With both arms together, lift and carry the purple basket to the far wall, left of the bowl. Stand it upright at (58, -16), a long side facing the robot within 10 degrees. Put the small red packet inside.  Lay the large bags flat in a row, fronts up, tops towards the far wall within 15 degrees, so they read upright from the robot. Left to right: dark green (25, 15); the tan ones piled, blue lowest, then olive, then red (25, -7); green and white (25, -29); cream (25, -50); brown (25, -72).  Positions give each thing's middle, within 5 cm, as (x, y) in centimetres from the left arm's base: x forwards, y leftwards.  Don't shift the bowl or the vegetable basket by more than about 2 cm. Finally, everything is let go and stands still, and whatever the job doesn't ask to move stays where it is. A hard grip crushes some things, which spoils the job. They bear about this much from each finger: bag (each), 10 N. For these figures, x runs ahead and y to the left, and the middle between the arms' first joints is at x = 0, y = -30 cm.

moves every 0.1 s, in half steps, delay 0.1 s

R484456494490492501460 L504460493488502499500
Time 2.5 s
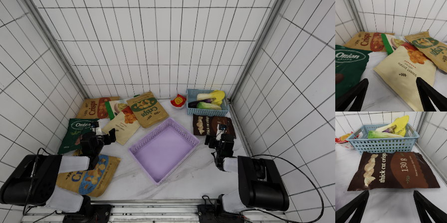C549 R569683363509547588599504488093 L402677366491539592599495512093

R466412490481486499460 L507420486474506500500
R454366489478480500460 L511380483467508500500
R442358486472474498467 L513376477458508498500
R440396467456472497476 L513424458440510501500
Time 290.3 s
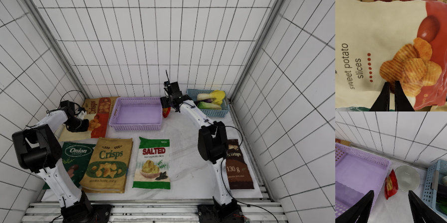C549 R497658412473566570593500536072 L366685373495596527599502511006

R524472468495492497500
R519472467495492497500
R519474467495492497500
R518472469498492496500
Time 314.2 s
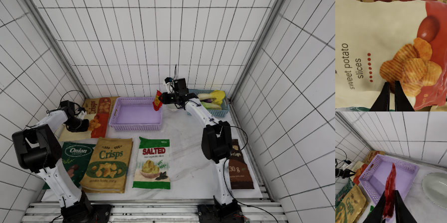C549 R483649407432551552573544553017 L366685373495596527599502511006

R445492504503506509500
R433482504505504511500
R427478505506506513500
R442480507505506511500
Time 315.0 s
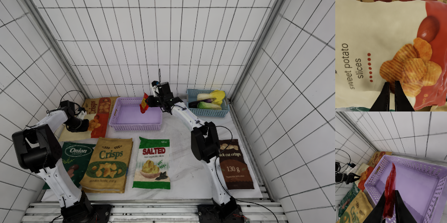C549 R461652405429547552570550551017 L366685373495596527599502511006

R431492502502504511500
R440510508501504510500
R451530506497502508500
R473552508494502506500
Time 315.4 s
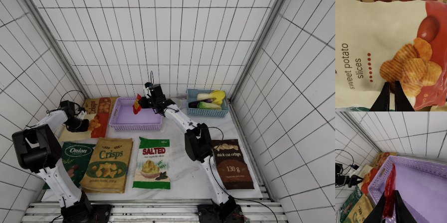C549 R452654404427545551568552551017 L366685373495596527599502511006

R486560514494502506500
R492564516497500505500
R496568514497498505500
R498556511
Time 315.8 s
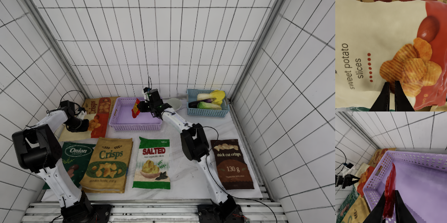C549 R449666405427547549568555549017 L366685373495596527599502511006

R497550508495498504500
R497538508497498505500
R496532509497496505500
R497522508
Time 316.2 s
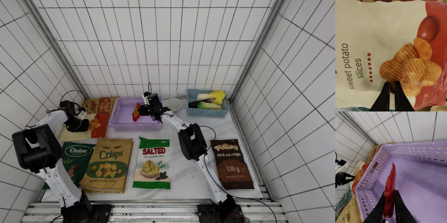C549 R448674405426548547567556549017 L366685373495596527599502511006

R498522506
R499510509
R499502509
R499502509
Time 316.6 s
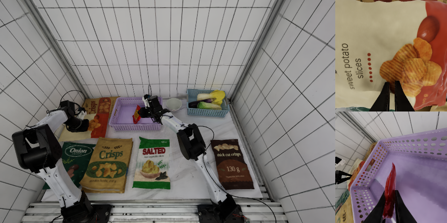C549 R448678405426549545567557548017 L366685373495596527599502511006

R500510507501498503500
R500518507
R501522506
R502516508
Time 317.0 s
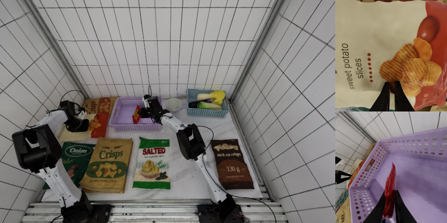C549 R448681405426550545567557548017 L366685373495596527599502511006

R500500507
R500496507
R500496507
R500496507
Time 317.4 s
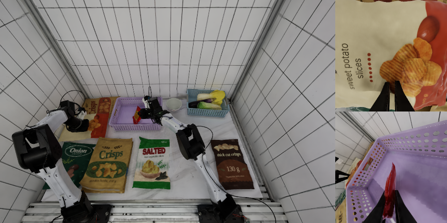C549 R447682405425549545567557548017 L366685373495596527599502511006

R501496506
R501496506
R501496506
R501496506
R499496504
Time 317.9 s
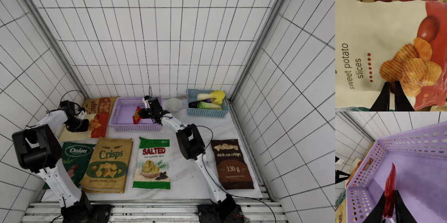C549 R448682406425549545566557549017 L366685373495596527599502511006

R499494502
R499494502
R500496500
hold
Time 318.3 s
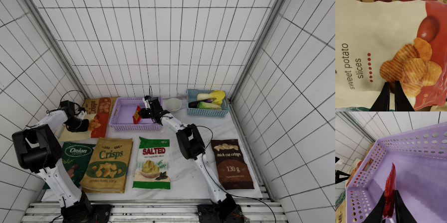C549 R448682406425548545566557549017 L366685373495596527599502511006

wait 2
R500496500500500500525
R500498500498500499525
R500498500498500499514
hold
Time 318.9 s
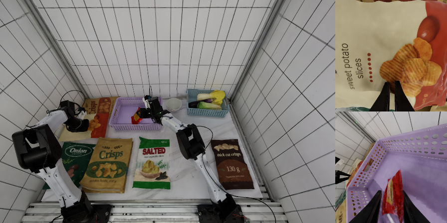C549 R447681406424548545565557549041 L366685373495596527599502511006

R502510497
R503514495
R502510497497500498527
R502508497498500499527
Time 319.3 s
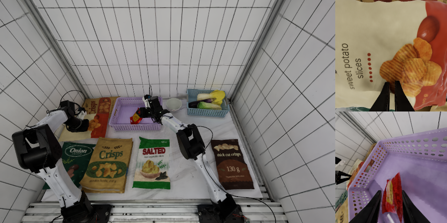C549 R447680406424548545566557549048 L366685373495596527599502511006

R501508498498500499514
R501506498
R501506498
R501506498
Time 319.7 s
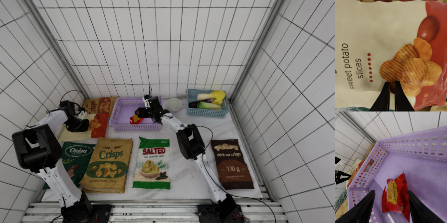C549 R447681406425548545566557549068 L366685373495596527599502511006

R515486488
R530464477
R544442467
R548386472510500507500
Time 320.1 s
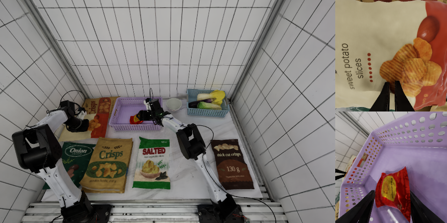C549 R451688403427554541568558545068 L366685373495596527599502511006

R542340487525498502500
R524350499528498504500
R523366501530496494500
R545406501529496478500
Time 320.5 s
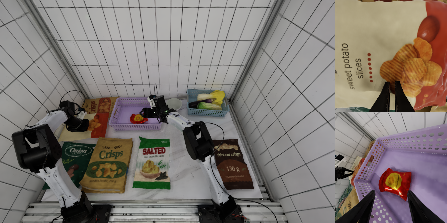C549 R458674401427552545568556547068 L366685373495596527599502511006

R565428503529496464500
R582432511533496457462
R595428520535498454462
R574430518532498466480
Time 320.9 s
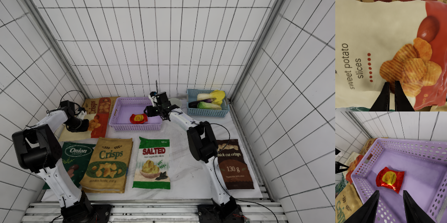C549 R465670401434559546574542553041 L366685373495596527599502511006

R574430518533498464500
R577430518534496460500
R557432511529496467500
R564442516530498465500
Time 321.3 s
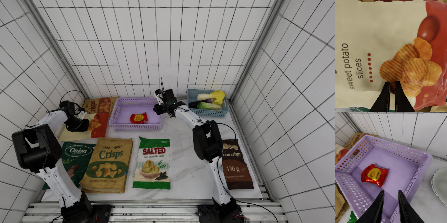C549 R479669405446566553580520557031 L366685373495596527599502511006

R572452521533498462500
R563454518530498469500
R565468517529500467500
R564478519528500466500
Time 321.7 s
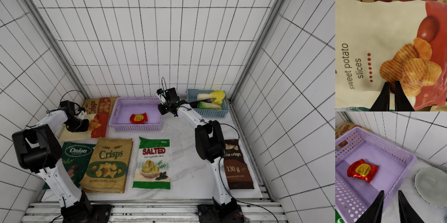C549 R486669407454568557580504559031 L366685373495596527599502511006

R561480521528500468500
R543466519525498476500
R536460519525500481500
R533452519525500483500
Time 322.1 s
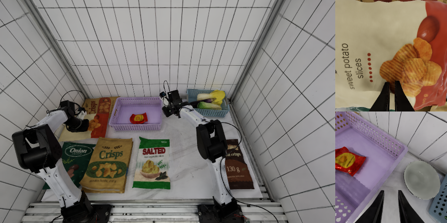C549 R495674409464571561579489560031 L366685373495596527599502511006

R532458517524500485500
R529458514522500486500
R526452515522500488500
R523446515524500489500
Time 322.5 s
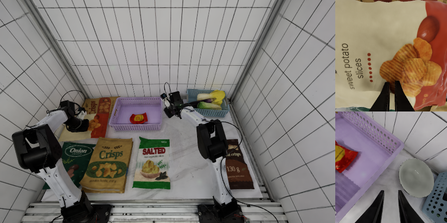C549 R498677410469571563578482560031 L366685373495596527599502511006

R522450514521500490500
R522450514521500490500
R519446515520500492500
R515448510519502493500
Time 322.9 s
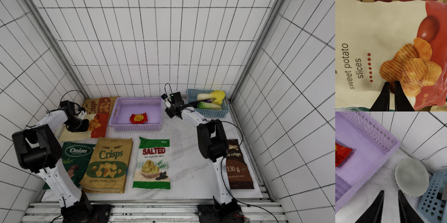C549 R500678411472571565577476559031 L366685373495596527599502511006

R512446508515502496500
R508446506514502497500
R506444506514500500500
R504444505514500500500
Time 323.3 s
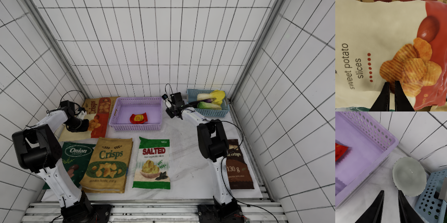C549 R501678412473570566577474559031 L366685373495596527599502511006

R504444505514500500500
R504448505513500499500
R504462505510500499500
R502484504
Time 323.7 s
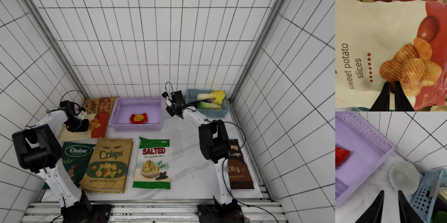C549 R502672412473567569576471557031 L366685373495596527599502511006

R500504500
R499512497
R501514498
R501512498
R501512498
R498512499
R498510499
R498510499
R500510500
R501510498
R495528511
R487544523497502501500
R482558534
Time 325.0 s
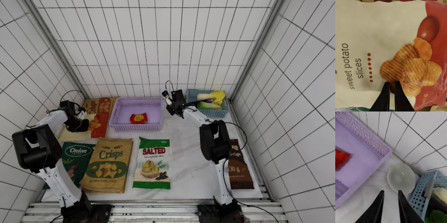C549 R502672413474566570576470557031 L366685373495596527599502511006

R480558542
R487530534
R487512534507504504500
R487502534508504506500
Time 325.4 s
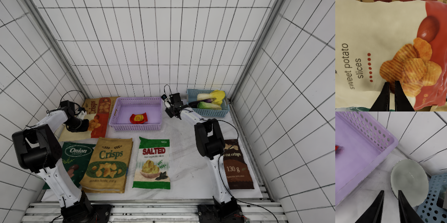C549 R501682416475569568576470558031 L366685373495596527599502511006

R488500533508504506500
R488510528505504503500
R489514524
R489512524502504504500
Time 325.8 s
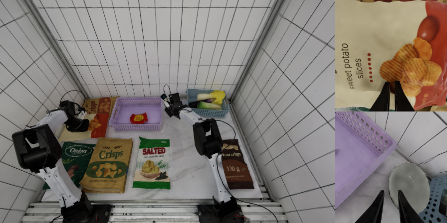C549 R500683420475567570576469557031 L366685373495596527599502511006

R491508518
R491506518
R492508516
R491512518
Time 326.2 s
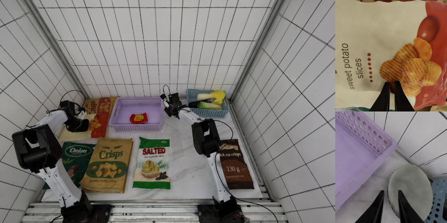C549 R499685422475567570577469556031 L366685373495596527599502511006

R492518516
R494514513
R494508508
R496502507
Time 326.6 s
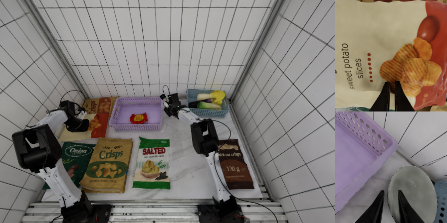C549 R498687423475567570577469556031 L366685373495596527599502511006

R494500508
R494500508
R496500507
R497504505
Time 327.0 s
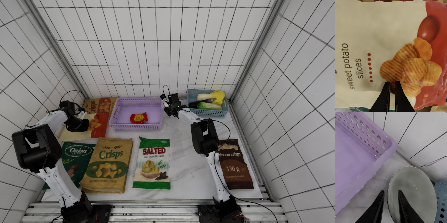C549 R498686424475566571577469556031 L366685373495596527599502511006

R497506501
R499504502
hold
hold
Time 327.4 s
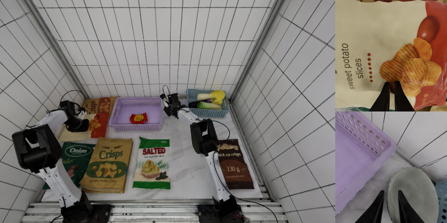C549 R498687424475566571578470555031 L366685373495596527599502511006

hold
hold
hold
R500500500500498500488
R502500501500498500488
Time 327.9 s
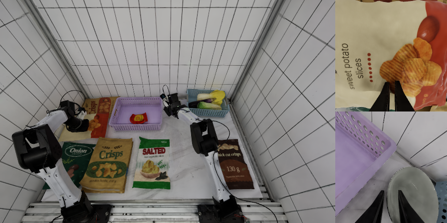C549 R498687424475566571578470555025 L366685373495596527599502511006

R505500503500498500485
R508500503500500500491
R513502506501500498495
R519506508
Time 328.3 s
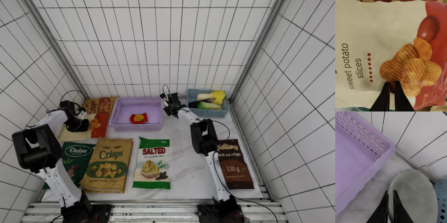C549 R498686425475566571578470555011 L366685373495596527599502511006

R524506511
R524504514
R524504514
R526506512
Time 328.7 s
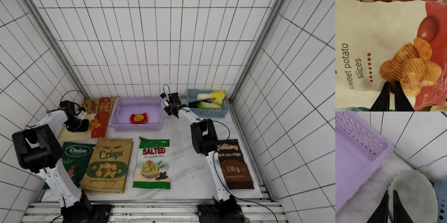C549 R499686426476566571578470554011 L366685373495596527599502511006

R522506510
R521506509
R521506509
R522506510
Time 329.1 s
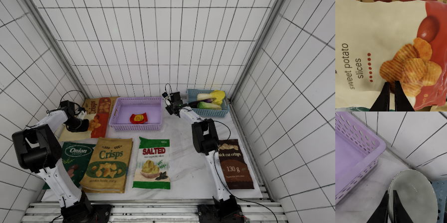C549 R502686427476566572579470554011 L366685373495596527599502511006

R521506509
R517506507
R512506503
R507506500
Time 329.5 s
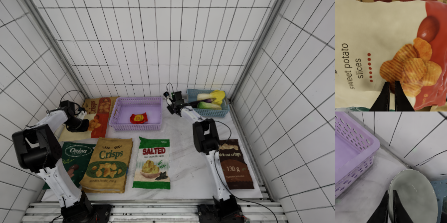C549 R504686428476566572579470554011 L366685373495596527599502511006

R507506500
R506506502
R506506502
R504506501
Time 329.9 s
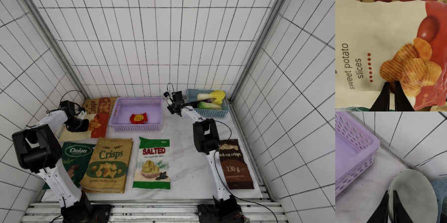C549 R504686429475566571578470555011 L366685373495596527599502511006

R503506499
R501506498
R501506498
R501506498
R501506498
R501506498
R501506498
R501506498
R501506498
R501506498
R501504498
R501502498
R501502498497500501495
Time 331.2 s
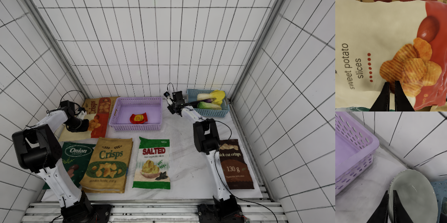C549 R504686429475566571578469555011 L366685373495596527599502511006

R501500498497500501495
R501500498498500499495
R501500498498500499495
R501500498498500499495
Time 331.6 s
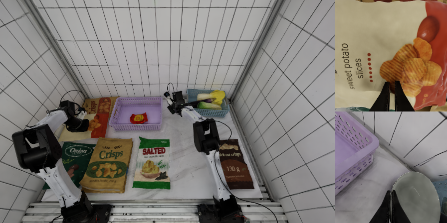C549 R504686429475566571577469555006 L366685373495596527599502511006

R501500498499500502507
R502500501
R502500504
R502500508
R502500511
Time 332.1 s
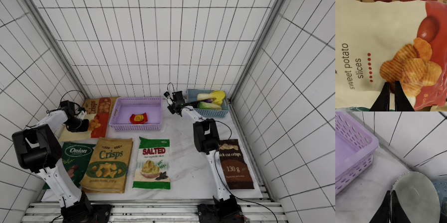C549 R505686429475566571578469555006 L366685373495596527599502511006

R499502512
R498502511
R496502507
R496502502
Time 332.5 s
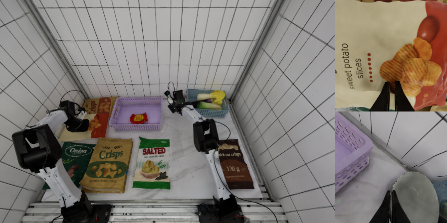C549 R505686431476565572578469555006 L366685373495596527599502511006

R496502499
R495502497
R495502497
R495504497
R495502497
R497502498
R495502497
R495502497
R497502498
R497502498
R497502498
R492502497
R488502499
R484502499
R486502500
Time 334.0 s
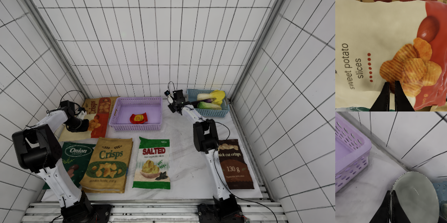C549 R505686432476566571578469555006 L366685373495596527599502511006

R490502501
R490502501
R490502501500500500514
R490502501500500500509
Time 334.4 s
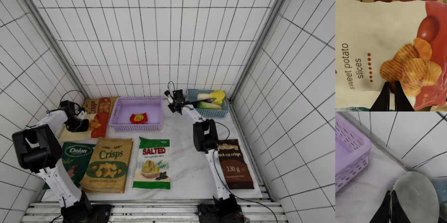C549 R505686432475566571578470555010 L366685373495596527599502511006

R492498502
R492488502
R492480504
R494478506506502499500
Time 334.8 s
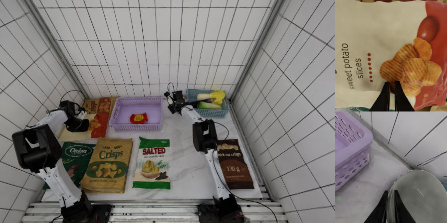C549 R505689431475568569578471556015 L366685373495596527599502511006

R497480505
R499486504504502501517
R503494502503500499517
R503494502503500499510
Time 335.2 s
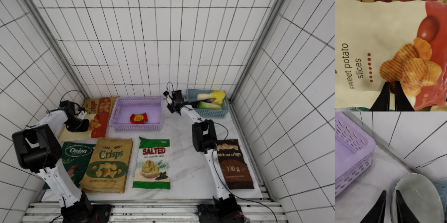C549 R503687431475567570578470556027 L366685373495596527599502511006

R505494503
R503494502
R503494502
R503494502
R503492502
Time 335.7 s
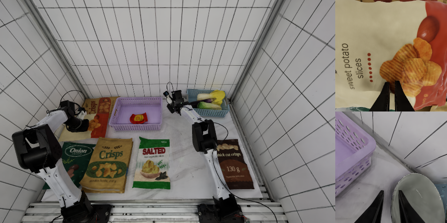C549 R503688431475567570578470556032 L366685373495596527599502511006

R502488504
R502488504
R502486504
R502488504
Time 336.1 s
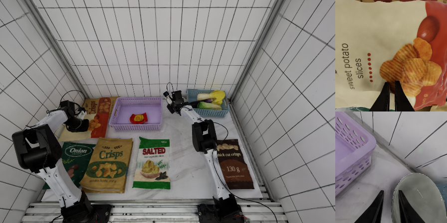C549 R503688431475567570578470555032 L366685373495596527599502511006

R503490502
R502490501
R502490501
R500490500
R502492501
R500492500
R500492500
R500492500
R502492501
R500494500
